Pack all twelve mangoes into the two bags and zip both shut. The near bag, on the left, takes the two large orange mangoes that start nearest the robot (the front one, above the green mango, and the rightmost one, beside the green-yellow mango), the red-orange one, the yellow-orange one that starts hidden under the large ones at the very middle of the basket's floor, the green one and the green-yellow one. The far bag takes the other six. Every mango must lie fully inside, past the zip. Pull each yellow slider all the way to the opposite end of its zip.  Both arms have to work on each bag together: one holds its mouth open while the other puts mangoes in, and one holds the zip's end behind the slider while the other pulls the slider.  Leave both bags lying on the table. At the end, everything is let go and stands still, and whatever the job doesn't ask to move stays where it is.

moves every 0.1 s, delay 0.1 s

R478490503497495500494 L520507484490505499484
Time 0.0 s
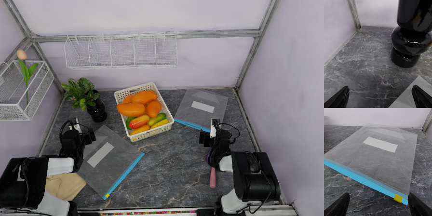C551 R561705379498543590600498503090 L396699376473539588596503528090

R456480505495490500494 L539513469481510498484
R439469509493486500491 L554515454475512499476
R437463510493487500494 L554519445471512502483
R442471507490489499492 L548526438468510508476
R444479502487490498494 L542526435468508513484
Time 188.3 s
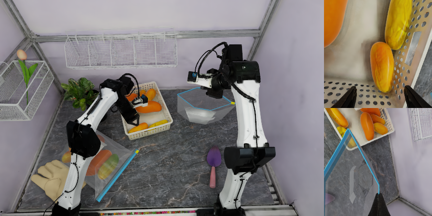C551 R541637387464578551519452586001 L463695386527596497552483416067

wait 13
L502505501499499500500
L503510501498498501500
L504515502497498502500
L505519501496497503500
L507521499497498502500
L507522497497498502500
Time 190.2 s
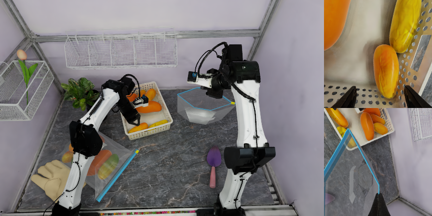C551 R541637387464578551519452586001 L463699388526597496554482418067

L509523496
L512522498
L511518499
L510511500
L507503504503500499500
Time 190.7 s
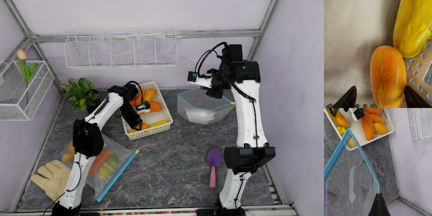C551 R541637387464578551519452586001 L465708386524597492555479419067

L505501506504500499500
L501501511504500499500
L498501516504500499500
L499503514503500499500
L499508507
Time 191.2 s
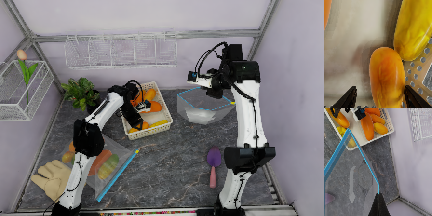C551 R541637387464578551519452586001 L466707390526597496555482419067

L498514497
L500517493
L500519491
L499517495502500503500
L499515500503500503500
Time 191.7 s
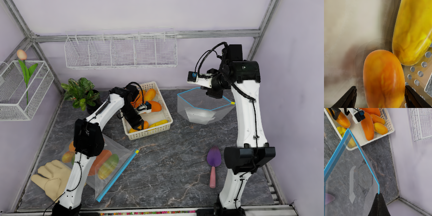C551 R541637387464578551519452586001 L466714386525596491555478419067

L503505503505500501500
L503498502504500500495
L502498502503500500495
L502498501503500500493
L503497499502500500493
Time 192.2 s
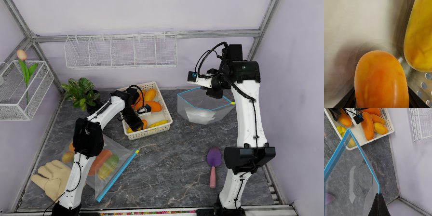C551 R541637387464578551519452586001 L466716388525597494555481419061

L502497498501500500493
L503497497500500499493
L503496496500500499493
L503496496500500499493
L503496497500500499493
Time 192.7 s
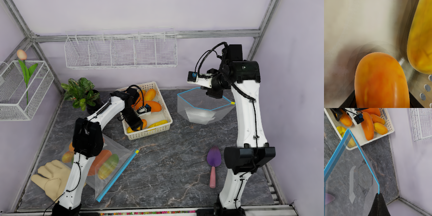C551 R541637387464578551519452586001 L466716388524597496556482419052

L503496497500500499495
L502496498500500499506
L502496499
L501496500
L501496501
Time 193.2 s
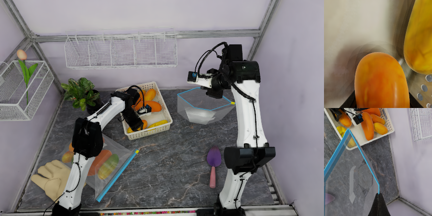C551 R541637387464578551519452586001 L466716387524597495556482419052

L500497501
L500497501
L500497501
L499497501
L499498501
hold
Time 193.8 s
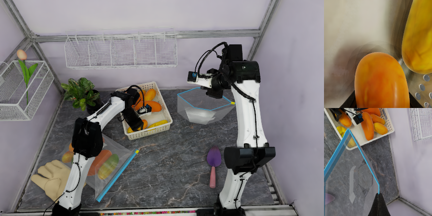C551 R541637387464578551519452586001 L467715387525597495555482419052

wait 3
L499494500
L500488500
L505479502501501500500
L511473506504500498500
L511460505508500496500
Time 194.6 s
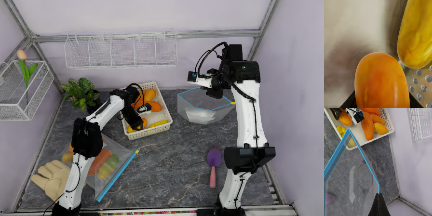C551 R541637387464578551519452586001 L467708389527596499555484418052

L509454499509500495500
L506440498512500494500
L505430501515500492500
L511434495517505495500
L517443487519509498500
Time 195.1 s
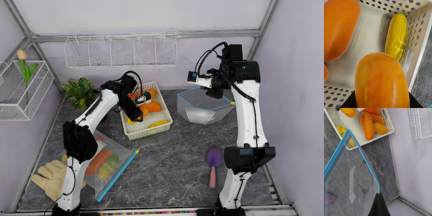C551 R541637387464578551519452586001 L469685389534593514554493416052

L528453477522515504500
L534459473526519509500
L538458477532521511500
L538459482534521511500
L538459488536519511500
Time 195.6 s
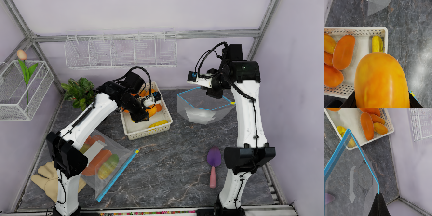C551 R541637387464578551519452586001 L484665372535589531531521407052

L540459493538517510500
L544460495539516510500
L548459497540515510500
L553458501541513508500
L556456504542511507500
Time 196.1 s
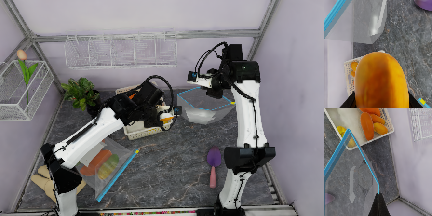C551 R541637387464578551519452586001 L503651362538575555500559419052

L562454509543509504500
L568455513543508502500
L568465518539504501500
L564477520534502501500
L542486520524499501500
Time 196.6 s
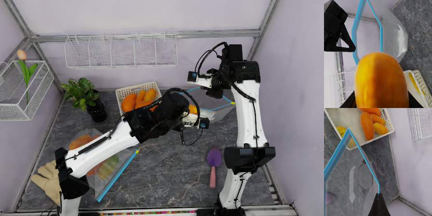C551 R541637387464578551519452586001 L526637360547547575486587453052

L523490518516497500500
L509489515510496498500
L507489512508496496500
L507493512506496496500
L507496511505496497500
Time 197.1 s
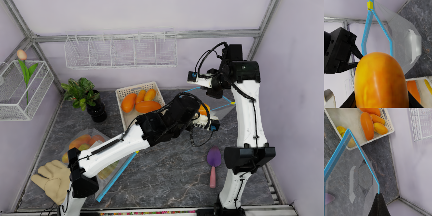C551 R541637387464578551519452586001 L531635362547540579485592463052

L507499509504496498500
L506503506502498499500
L503504504
L501501501
hold
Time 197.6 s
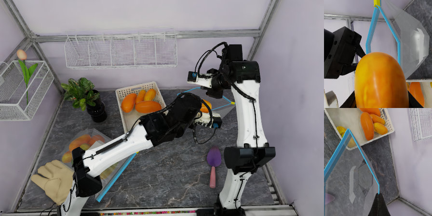C551 R541637387464578551519452586001 L532635364545536582487593466052

hold
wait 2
L505506510500497499500
L510511521500494499500
L514520529500493499500
L512530533498493500500
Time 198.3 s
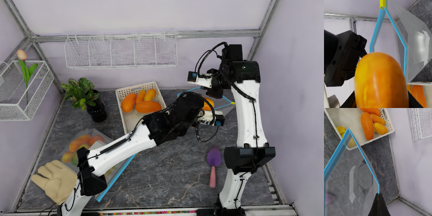C551 R541637387464578551519452586001 L537635368545532584491594468052

L506540533497494502500
L504541532497496501500
L504540529498497500500
L507538529
L509535524
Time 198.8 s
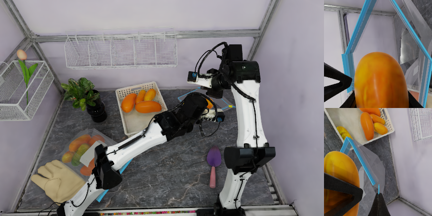C551 R541637387464578551519452586001 L539649380539534586492594466052

L509532518
R499508495 L505531506
R498516490 L501528495
R495529480 L497535483
R494527476505501500499 L493525474501502497500
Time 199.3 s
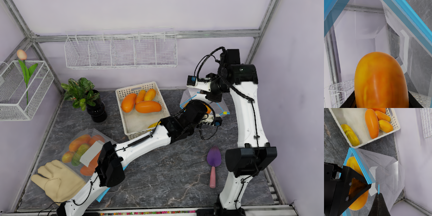C551 R540647383463582544518459590001 L541670383537540584486592462052

R495525475510502499499 L490515471503500493500
R496525476511502499499 L490510472505499491500
R498521484510503499499 L491505479505498491500
R500516493509503499499 L492502485504497492500
R501504502508503499499 L493490493503497492514
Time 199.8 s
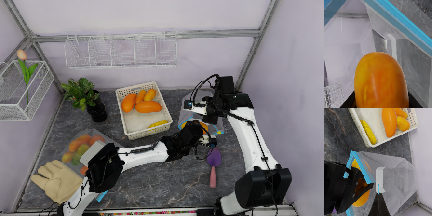C551 R538662370463581546517457589001 L539686370540540583484592463052

R502497505507503500499 L493481498503497492513
R502491506506503500499 L494477500502497493508
R502493502505503500499 L494477499501498494500
R501494500503502500499 L494479498501498495500
R502494499503502500499 L494479498501498496500
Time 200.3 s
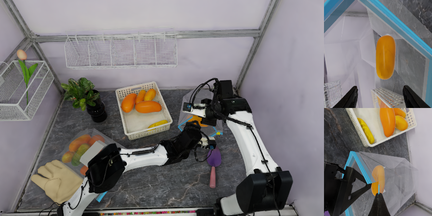C551 R538662372464579550518454587001 L538686371539537584488593465064

R501495499 L491479490501499496500
R501498499 L489483482
L488483475
R500502500 L492480471
L493471471
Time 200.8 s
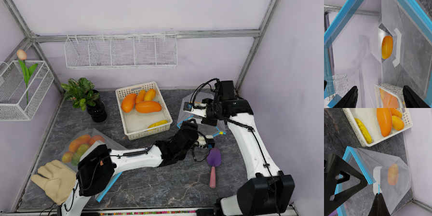C551 R538661371465578552519452585001 L534675365540533585494594467064

L491466473
L484468469498499504500
L479472465497499505500
R500499501496500501499 L460488473494500506505
R500497502492500502499 L442506482490500508505
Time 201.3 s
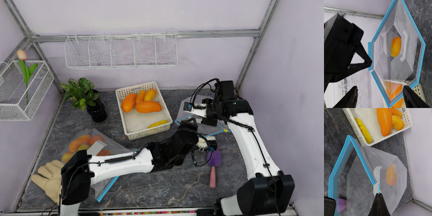C551 R538661371465578552519452585001 L529657352542531585497594467066

R500496504488500503499 L429523495487500509507
R499496503486499504499 L426528505484500508505
R499498499484499505499 L428533512482501507508
R499499495483499505499 L433535514480503505506
R499499494482499505499 L439539519478504504509
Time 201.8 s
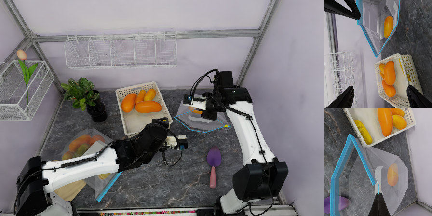C551 R538658375464583543520462590001 L497660355536545582495588454078

R499499493482499506499 L444543522476505503507
R499500493481499506499 L452547529474505501507
R499501492481499506499 L459551533473506499500
R499502490484499505499 L471554539472507497500
R498504488488499504499 L482556545472508496500
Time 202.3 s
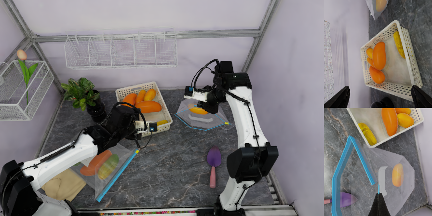C551 R539655378461587530521476595001 L471670372533562571503575434087

R498505487491499504499 L495554551474508493500
R498503490494499503499 L500549552476507491500
R498502493495499503499 L506546552478506489500
R499502494496499503499 L509544552479505489500
R499501496497499503499 L512543546480504489500
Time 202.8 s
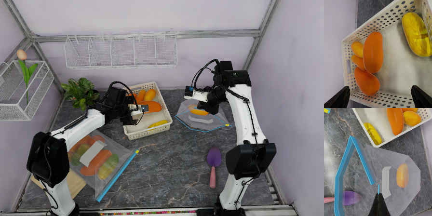C551 R538656375460588525522483596001 L466685399540573556511557419087

R499501499498499502499 L512543540480503490500
L512542532481503491500
L512541528482502491500
L508537512484502494500
L504533498486502496500
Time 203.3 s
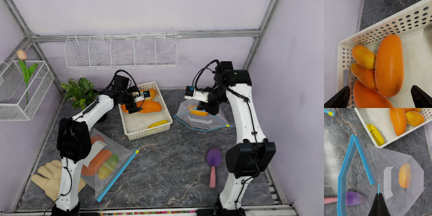C551 R538657374458588523522485596001 L470692419547573550518547414087

L502528488487503498500
L502523490490503498500
L502522492491503499500
L502521493492503499500
L501520494493502499500
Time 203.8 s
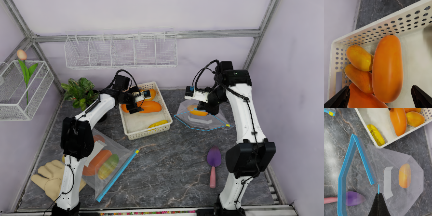C551 R538657374458588523521485597001 L471695417549575545517542411087

L500517495494502500500
L499510497496501500500
L499503499
L500497501
L501495502
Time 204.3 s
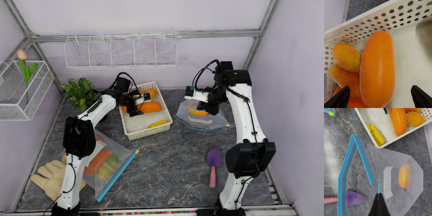C551 R538657374458588523521485597001 L470700416550578539516536408087

L501496502
hold
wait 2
R500500500500500500506 L501506503501500502500
L503511506502499503500
L505517509502499505500
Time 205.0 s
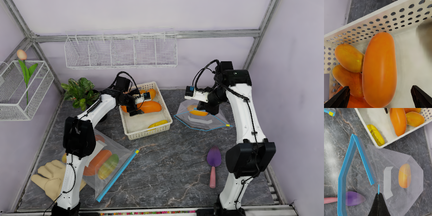C551 R538657374458588523521485597001 L470700416550577540517536408087

L506520511502498506500
L507520512503499505500
L510520510502499504500
L512517509502500503500
L512515511503500502500
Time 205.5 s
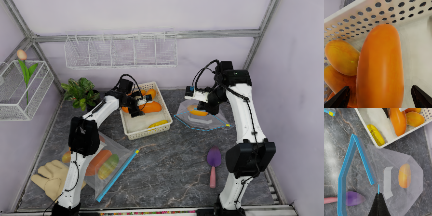C551 R538657374458588523521485597001 L472708420546579540516537408087

L510513508503500502500
L509511507
L507506506502499501495
L507501505503499501495
L505500503502499501493
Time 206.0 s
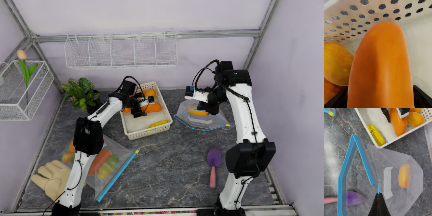C551 R538657374458588523521485597001 L473712422546579540516537409083

L505500502502499501493
L505500502502499501493
L505500502502499501493
L505500501502499501493
L503500502501499501493
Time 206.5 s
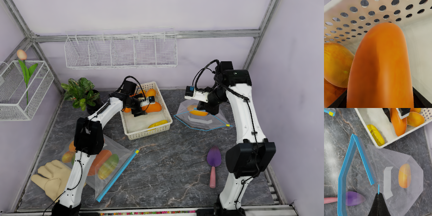C551 R538657374458588523521485597001 L474712422545579541516538409071

L501500502501499500493
L499500502500500500493
L500500501500500500493
L500500501500500500493
L499500500500500500495
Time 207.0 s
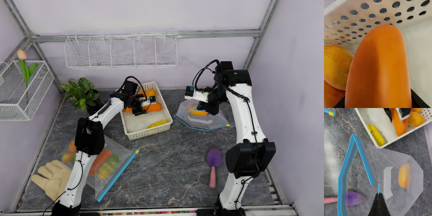C551 R538657374458588523521485597001 L475712423545579542516539409064

L499500499500500500495
L499493500500500500506
L499487500
L494479498501500499500
L490473496
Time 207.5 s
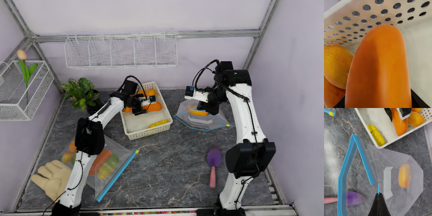C551 R538657374458588523521485597001 L475710423544579542516539410064

L490455495504501497500
L491430495507501496500
L491407496510501495500
L492395496512501494500
L491399482513503496500
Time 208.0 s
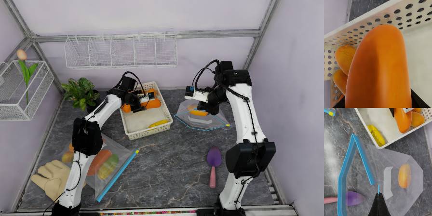C551 R538657374458588523521485597001 L473696423545576547518544412064

L487412465511504498500
L484428442510505502500
L486435434512506505500
L490440430515507506500
L497440431518507507500
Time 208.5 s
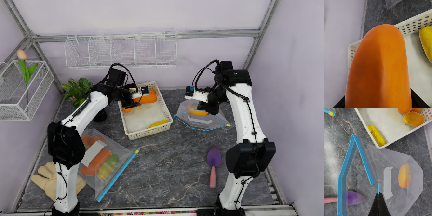C551 R538657374458588523521485597001 L468672403545573551513551415064

L505445430519507507500
L508448431520506508500
L515454433520506507500
L519458435520505507500
R499498496 L529465440520503506500
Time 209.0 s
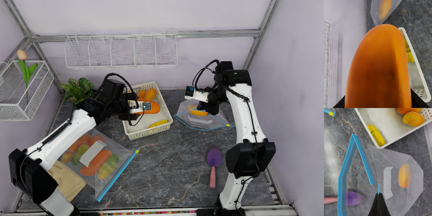C551 R538657374458588523521485597001 L476655374547565560499568427064

R498495492 L536470445521502506500
R498496492 L545478456520500504500
R498496492 L550482465519498502500
R499496492 L554487477518495500500
R499496492 L559492486517494499500
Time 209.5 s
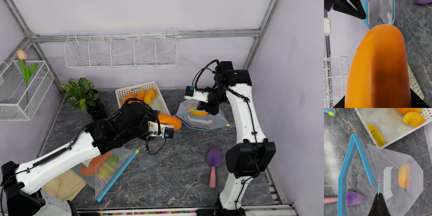C551 R538657374458588523521485597001 L500648351550554567486582445064

R499496492 L558493495515494498500
R499496493 L554488500514494495500
R500497495 L547483503513494493500
R500500497 L543481504512495493500
L526481504509496494500
